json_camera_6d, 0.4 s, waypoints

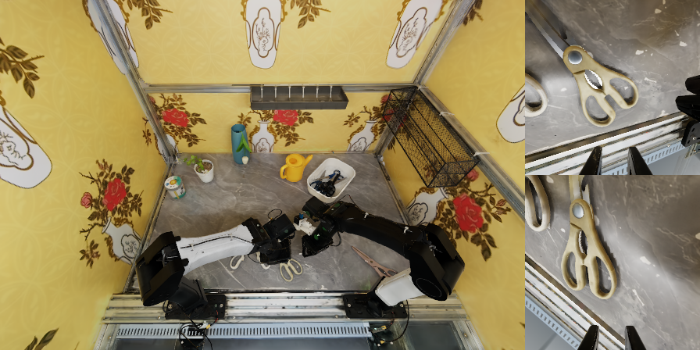R 166 287 801, -31 75 59, 80 -14 59, 19. L 73 297 770, 40 59 70, 92 -25 -31, 19. Camera 888, -1 -63 -77
{"right": {"position": [0.166, 0.287, 0.801], "rotation": [-0.520, -0.653, 0.551, 0.797, -0.138, 0.589], "gripper": 0.019}, "left": {"position": [0.073, 0.297, 0.770], "rotation": [0.003, -0.765, 0.644, 0.918, -0.254, -0.305], "gripper": 0.019}}

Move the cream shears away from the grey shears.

{"right": {"position": [0.147, 0.345, 0.844], "rotation": [-0.535, -0.641, 0.550, 0.792, -0.154, 0.591], "gripper": 0.018}, "left": {"position": [0.074, 0.297, 0.770], "rotation": [0.003, -0.766, 0.643, 0.918, -0.254, -0.306], "gripper": 0.018}}
